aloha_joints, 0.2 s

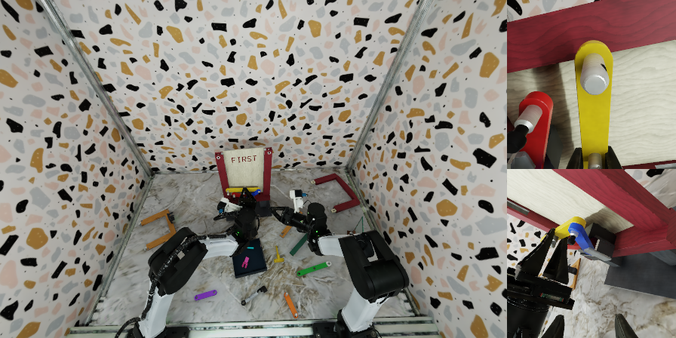R joints 12 103 38 53 -43 50, 397 -104 145, 56 82 -15, 36 -41 -84, 39. L joints -46 124 69 56 -52 -79, 468 14 181, 99 10 0, 2 -18 98, 16. Camera -43 -27 865, 68 0 -73, -2 -100 -2
[-0.799, 2.165, 1.205, 0.970, -0.903, -1.378, 0.18, 0.202, 1.796, 0.663, 0.922, -0.753, 0.873, 0.42]

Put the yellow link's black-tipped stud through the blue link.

[-0.792, 2.203, 1.212, 0.986, -0.863, -1.400, 0.01, 0.202, 1.796, 0.663, 0.922, -0.753, 0.873, 0.42]
